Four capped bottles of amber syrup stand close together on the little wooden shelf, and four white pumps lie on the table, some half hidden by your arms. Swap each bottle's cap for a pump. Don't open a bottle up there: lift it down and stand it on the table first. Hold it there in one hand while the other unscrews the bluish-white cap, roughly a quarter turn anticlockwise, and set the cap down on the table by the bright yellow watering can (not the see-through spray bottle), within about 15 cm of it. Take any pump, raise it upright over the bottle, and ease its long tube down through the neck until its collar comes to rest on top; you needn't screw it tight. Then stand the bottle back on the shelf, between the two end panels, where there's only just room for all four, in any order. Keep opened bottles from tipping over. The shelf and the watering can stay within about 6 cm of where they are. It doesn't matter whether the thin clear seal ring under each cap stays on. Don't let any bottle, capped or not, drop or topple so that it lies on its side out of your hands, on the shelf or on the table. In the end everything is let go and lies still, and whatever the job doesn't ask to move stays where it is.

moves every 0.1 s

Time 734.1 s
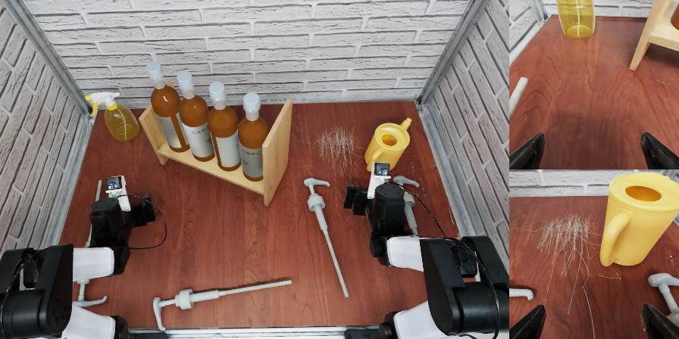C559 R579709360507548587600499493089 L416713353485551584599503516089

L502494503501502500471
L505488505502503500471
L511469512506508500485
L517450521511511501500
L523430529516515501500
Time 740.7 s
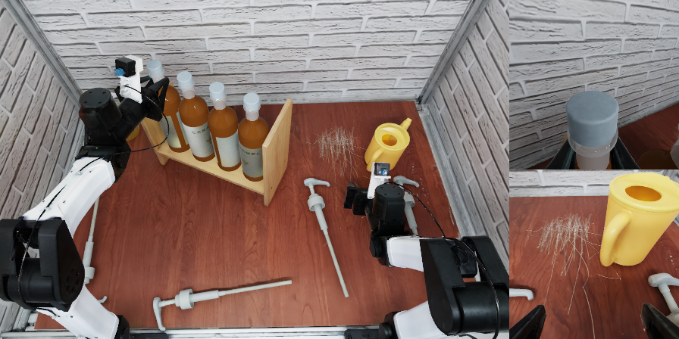C559 R579709360507548587600499493089 L448645399540505591591499460029

L488444468518500499490
L483445454518501499490
L484446456518501499490
L487445462518500499490
L487447461518501500490
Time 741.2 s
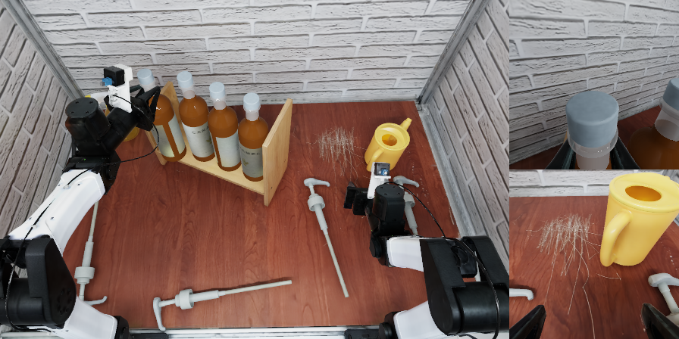C559 R579709360507548587600499493089 L444645391540506591592499460029

L486448452519501500490
L481449443518502500490
R497497498500500500475 L491454441517506500490
R495495495500499500475 L503459443516511501490
R494493493500499500486 L515464444516515501490
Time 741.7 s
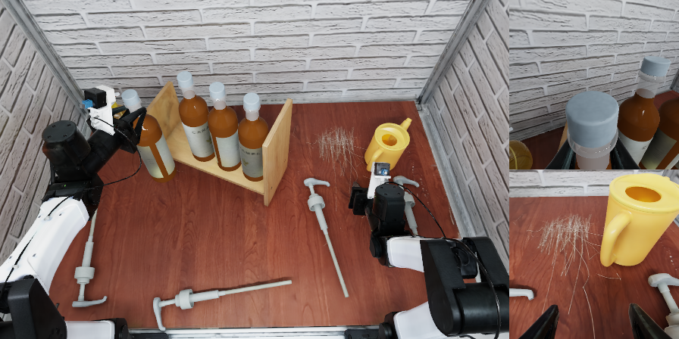C559 R579708360506548588600499493065 L438648375542512590591495459029

R486486486 L529461447518519501490
R488490487 L527445458523516501490
R493496489 L520431470528512501490
R502505492497502500500 L513422479532508501490
R503510493496502500500 L509421483533506501490
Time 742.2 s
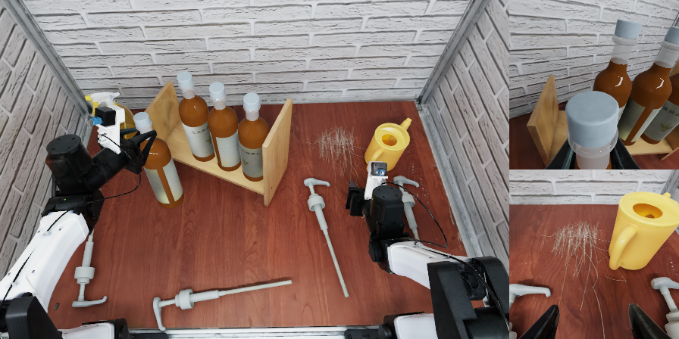C559 R575703357504546589600499496064 L443655367551519584586488450029

R502507494497502500500 L508424484532505501490
R502505496497502500500 L508425485532505501490
R502504496 L507427486531505501490
R493494490499500501500 L517438479528509501490
R485484484500498501500 L526453475523513500490
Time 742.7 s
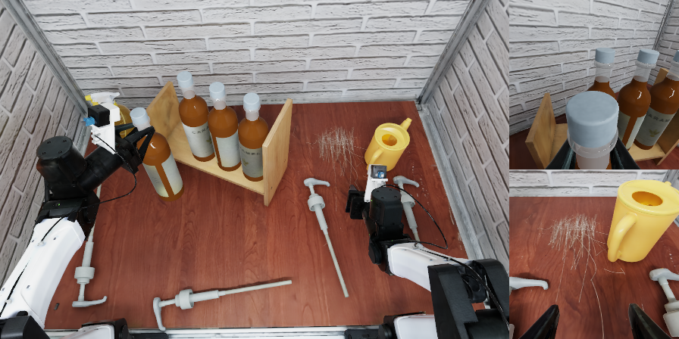C559 R575704355505549587600498496064 L446645363556509582583495444029

R486484487 L522467481519510500490
R484483484500498500500 L528481482514512500490
R483488479497498499500 L531490484511512500490
R477484473497497499500 L533492483511512500490
R485487479 L525488486512509500490
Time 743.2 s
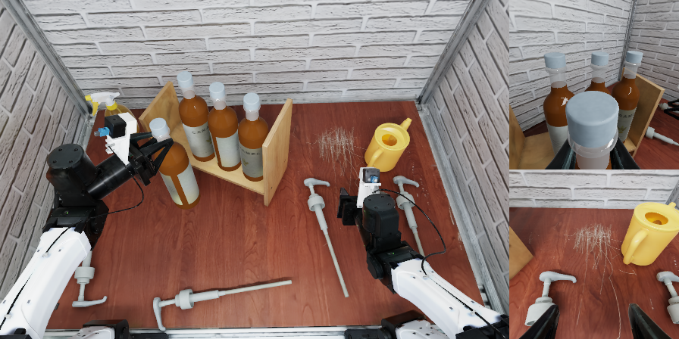C559 R566693348498545589600500502064 L459645354571507570570494429029

R486489479496500499500 L526485485513509500490
R485490477495500499500 L528484486514509499490
R478481475496498499500 L532487485513510499490
R485478483 L526488488513508499490
R486476485499501500500 L526490487512508499490
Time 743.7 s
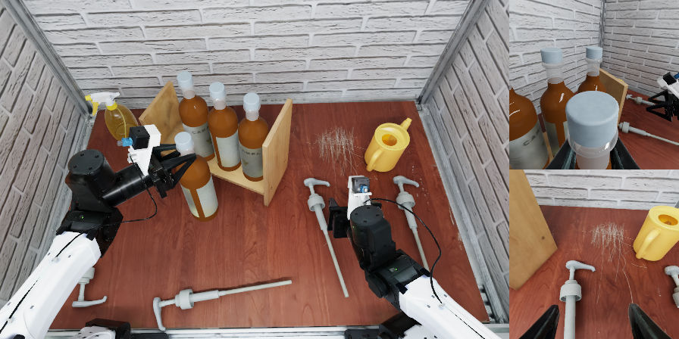C559 R557688338494547588600499507064 L472647346582507557557494418029

R485479482498501499500 L527491487512508499490
R479474477 L531491486513509498490
R486476484500501500500 L525489490513507498490
R488476484 L526492490513508497490
R487477483500503499500 L527495490512509497490
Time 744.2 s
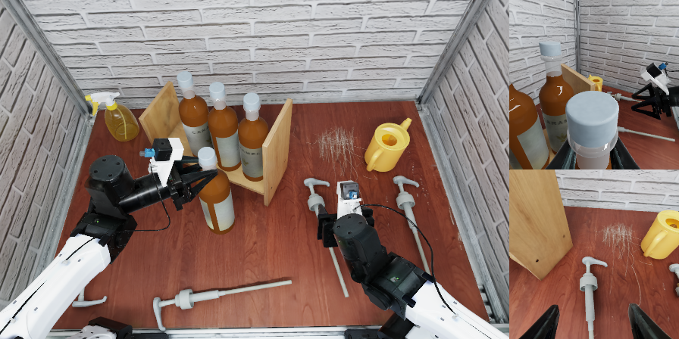C559 R548680330490548587599499511064 L484649338590507543544494410029

R480471479500501499500 L532498488512510497490
R487475486 L527499493511508497490
R489476487501504499500 L529504492509509497490
R487478485500504498500 L529507493508509497490
R479472481501502499500 L533509491508510497490
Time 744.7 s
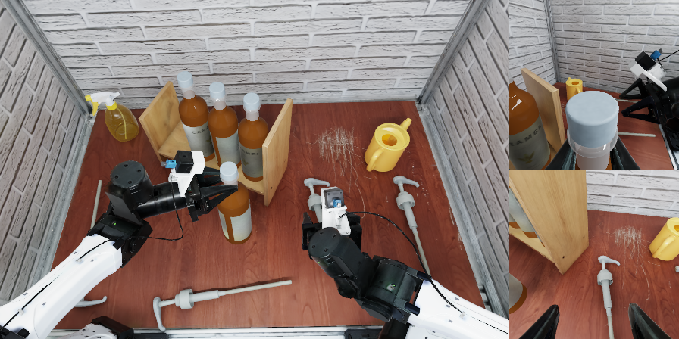C559 R538671322487548587599499516064 L495651330596506528528495404029

R487475487501503500500 L527506494508507497490
R489475488502505500500 L526506493509508496490
R487476487501505499500 L526506494509507495490
R478471483502503499500 L529507495509508494490
R486476489502503499500 L524505498508505495490
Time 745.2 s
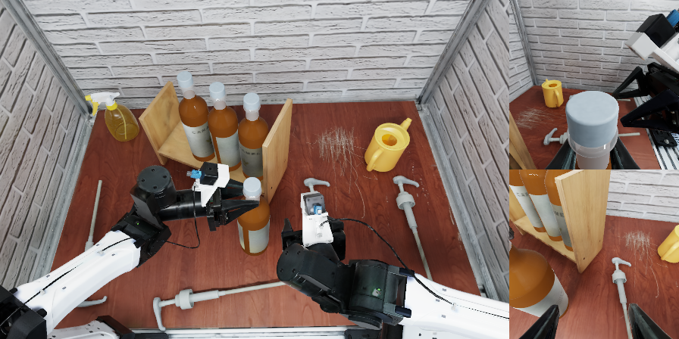C559 R527662315484548587598500518064 L506655323599505513513495401029

R488476490502504499500 L516509501508503495490
R486475490502504498500 L509511504507500495490
R477470486502502498500 L507515506508499495490
R484477491502503498500 L506513508507497495490
R486480495503503498500 L505513507507497496490
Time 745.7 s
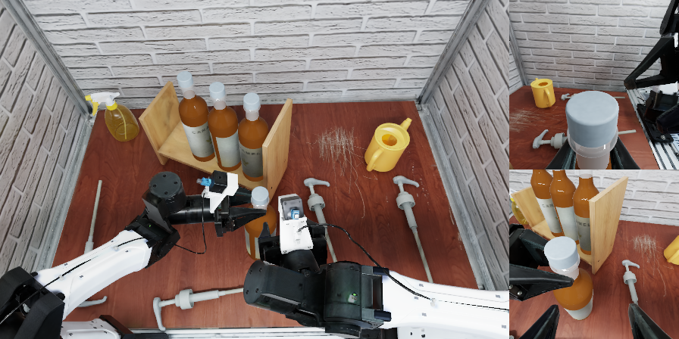C559 R517653310484547587598501518064 L509660322600505508508495400029

R487482498503503497500 L504510507507497495490
R482480498503501498500 L503508508507497495490
R484482499502501498500 L503506508507497495490
R488487503502501498500 L503504508506497496490
R490491507502501498500 L502503507505497497490
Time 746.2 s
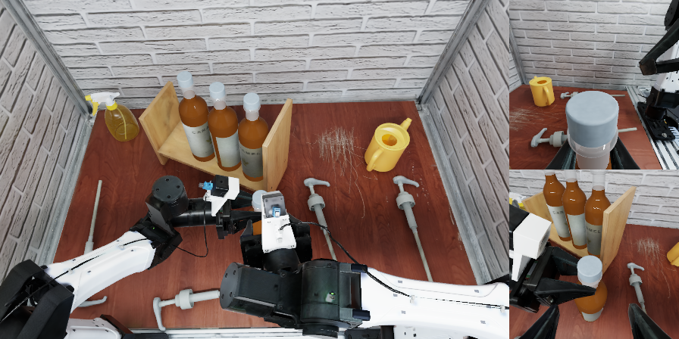C559 R510648309484547587598501518064 L509663322600504508508496400029

R492494508502501497500 L502503507505497497490
R495495507502501498500 L502507507504497498490
R496494505 L502510506503497499490
R499493504 L502513506501497499490
R499494504 L502515506500497500490
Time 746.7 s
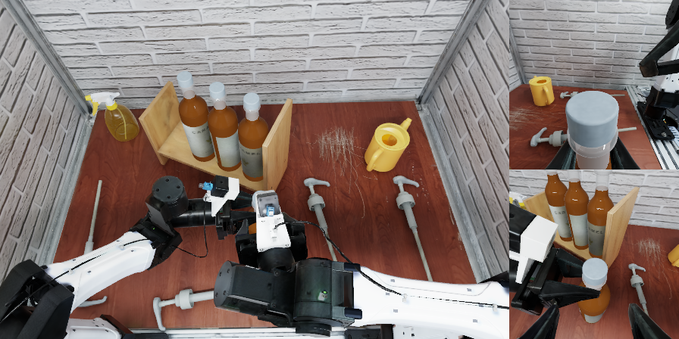C559 R509649309484547587598500518064 L509664321600504508508495400029

R499494504 L502517507500497501490
R499494504 L502518507499497501490
R499495503 L502518507499497501490
R500497503 L502518507499497501490
R501499502 L502518507499497501490
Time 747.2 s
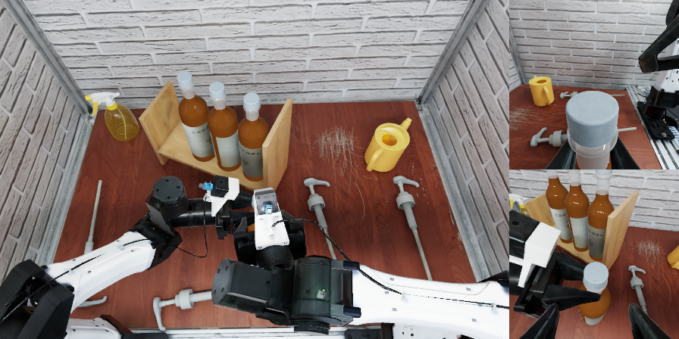C559 R508647310484546587598499518064 L509664321600504508508496400029

R501499501 L502518507499497501490
L501518506499496501490
L501517506498496502490
L500517504497497503490
L500517505496497504490
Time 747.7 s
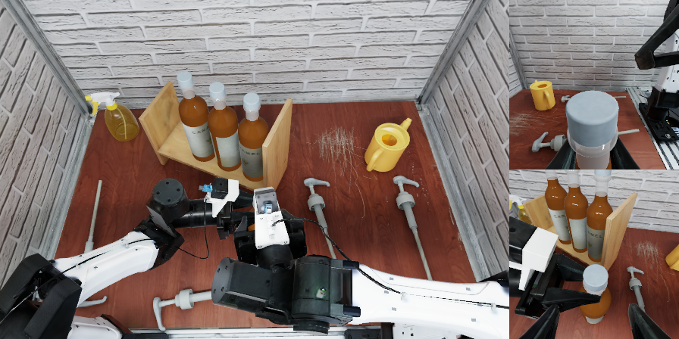C559 R508647311485545588598499518064 L510664322600501507507499400029

L500516505495497504490
L499516504495497504490
L499516504495497504490
L499516503495498504490
L499516503495498504490
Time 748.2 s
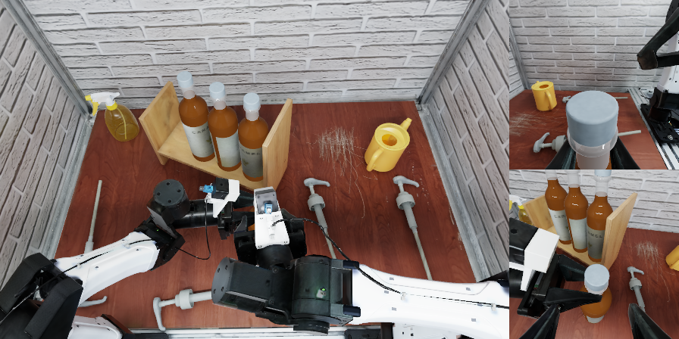C559 R508647311485545588598499518064 L510664322600501509509499400029

L499515502495499504490
L499515501495499504490
R500502504 L499508502498499502490
R500504508 L499502502501499500490
R498509517 L500502502
R497515523 L500502502
R496520526 L500502502
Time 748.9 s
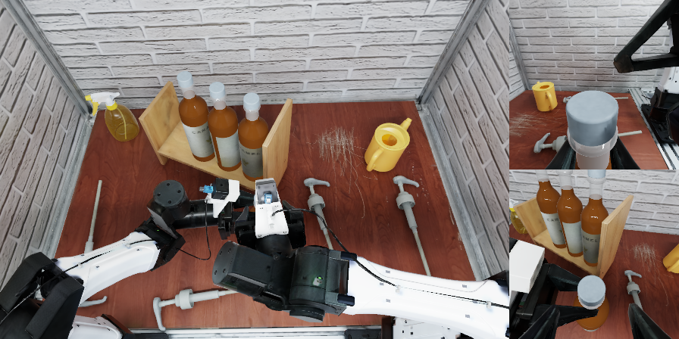C559 R509649317489545589599497514064 L510664322600500509509500400029

R493518526499496501500 L499502502
R491512520499495502500 L499502501
R490508514499494503500 L499502501
R491504506499495503488 L499502501
R492504501499495503488 L499502501
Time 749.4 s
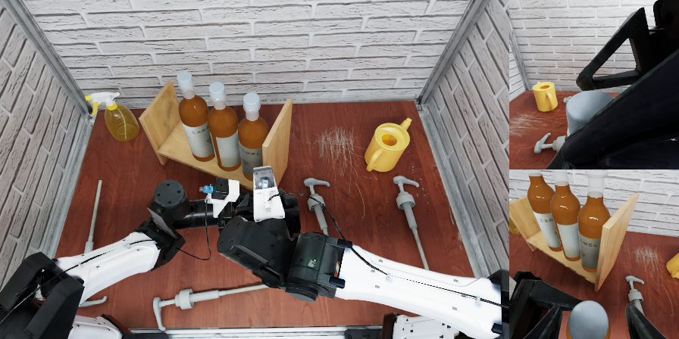C559 R508653324488544589599496515056 L510664322600500509509500400029

R495504499498496502493 L499502501
R496505499498497502500 L500502501
R497505498498497502500
R497505498498497502500 L500502501
R498504498499498501490
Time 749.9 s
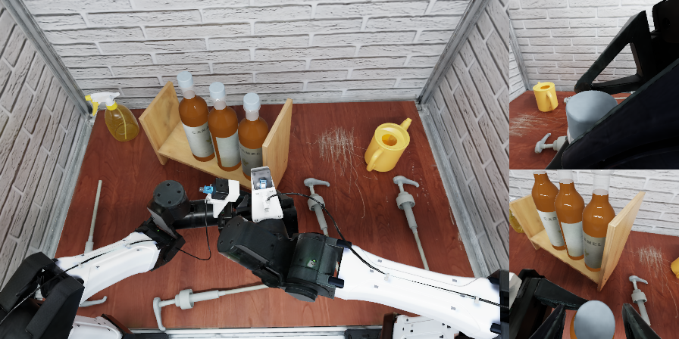C559 R507654324486545588598497517050 L510664322600500509509500400029

R500501499499499501490
R501498499500499502494
R501498500
R501498500
hold
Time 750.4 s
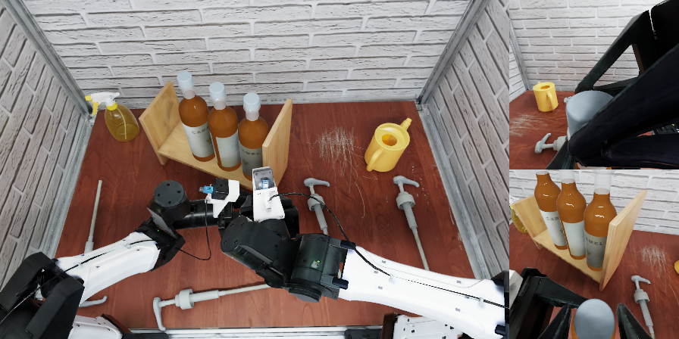C559 R507654324484545588598499518042 L510664322600500509509500400029

R500501500500500499460
R500501500500500499460
R500501500500500499469
R500501500500500499469
R500501500500500499469
R499501500500492499490
R499501500500484499490
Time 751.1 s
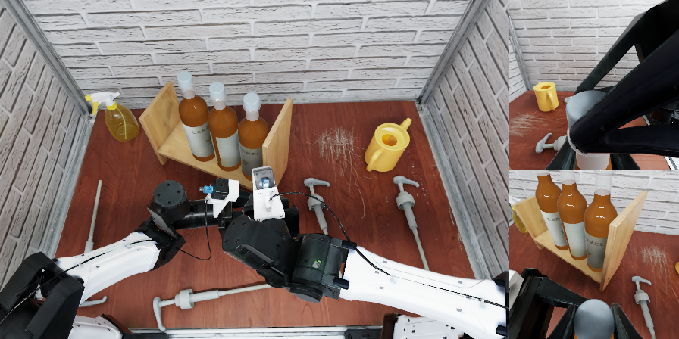C559 R507654324481545587598500521031 L510664322600500510510500400029

R498501499500476499490
R497501498500472497490
R496501498500470497490
R496501497501470496490
R496502497501470497490
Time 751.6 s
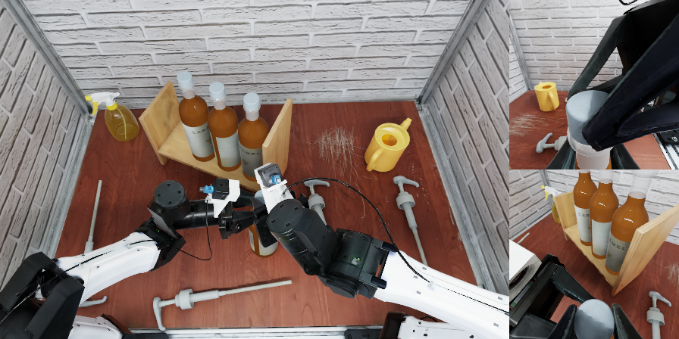C559 R507654324453545576585502552031 L510664323599500510510500401029

R496502496501470497490
R496502496501470497490
R496502496501470498490
R497502495502470498490 L499501499
R497502494502469499490 L499501498
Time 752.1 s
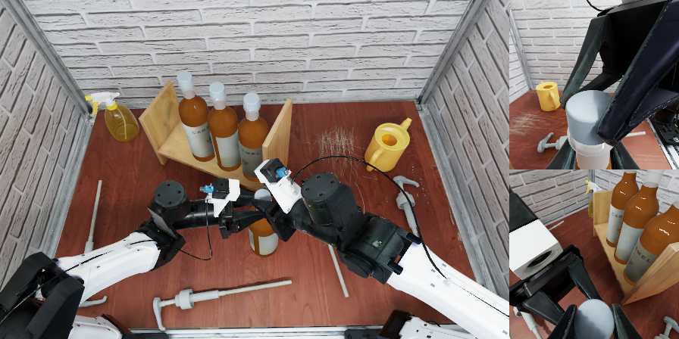C559 R506653324429546554561502579031 L510664323599500511511500401029

R497502494502469499490 L499501498
R497502494501469499490 L499501498
R497501494500470499490 L499501497
R497501493500470498490 L499501498
R498500493500470499490 L499501497
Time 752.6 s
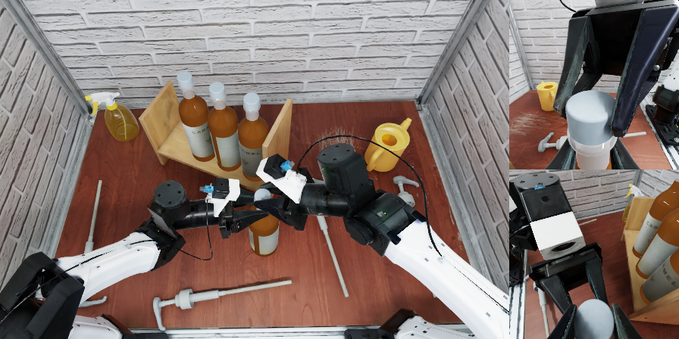C559 R506653324414545525529502596031 L510664323599500512512500401029

R498500492500469499490 L499501497
R499499492500469500490 L499501497499503501490
R499498492500469500490 L499502496499503501490
R500498491500469500490 L500501495499503501490
R501498491500469501490 L500501495499504501490
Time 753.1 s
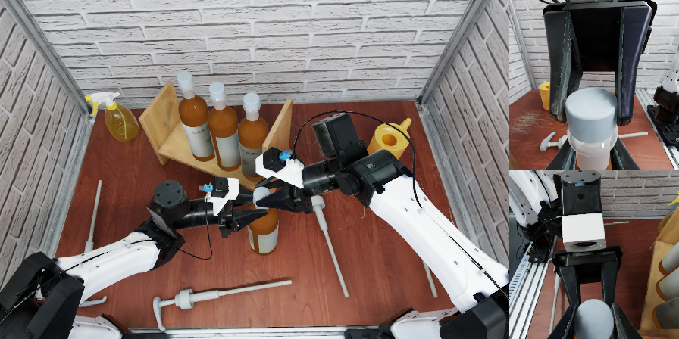C559 R506653324412546493493502600031 L510664324599500513513500401029

R502494491500477501490 L501501494499504501490
R503489491500486502490 L501501493499504501490
R506484491500493502490 L502501493499504501490
R507481493498496502490 L502501493499504501490
R508483495496498501490 L502501494499504501490
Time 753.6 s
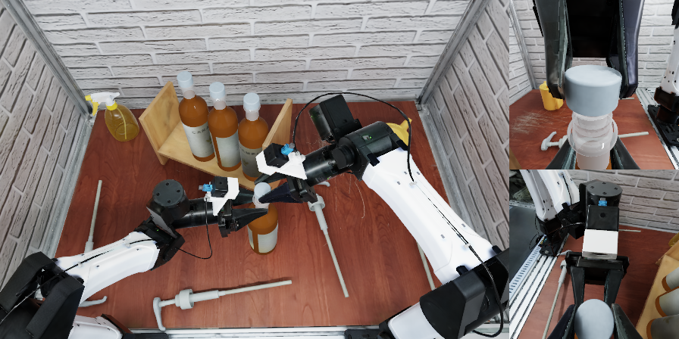C559 R507648324413546483479495598031 L509664324599500513513501401029

R507488495494498501490 L502501494499503501490
R504492494493498501490 L501501494499503501490
R503493494493498501490 L501501494499503501490
R503491495493498501490 L501501494499503501490
R503490496493498502490 L501501495499503501490
